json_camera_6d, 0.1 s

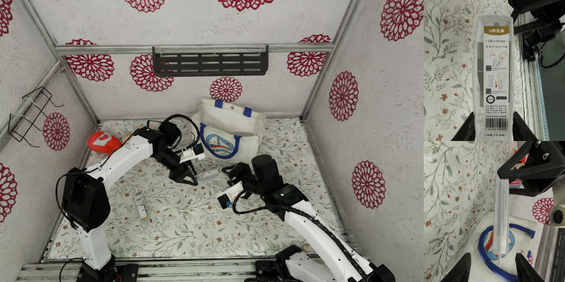R 56 123 770, -64 -8 76, -36 -84 -40, 52. L -64 137 802, 69 64 34, 6 42 -91, 38. Camera 892, -1 -63 -77
{"right": {"position": [0.056, 0.123, 0.770], "rotation": [-0.674, 0.534, -0.510, -0.365, -0.842, -0.398], "gripper": 0.052}, "left": {"position": [-0.064, 0.137, 0.802], "rotation": [0.718, -0.649, -0.251, 0.060, 0.417, -0.907], "gripper": 0.038}}

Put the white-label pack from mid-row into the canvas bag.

{"right": {"position": [0.033, 0.114, 0.794], "rotation": [-0.684, 0.526, -0.505, -0.349, -0.844, -0.407], "gripper": 0.052}, "left": {"position": [-0.064, 0.137, 0.802], "rotation": [0.718, -0.649, -0.251, 0.060, 0.417, -0.907], "gripper": 0.000}}
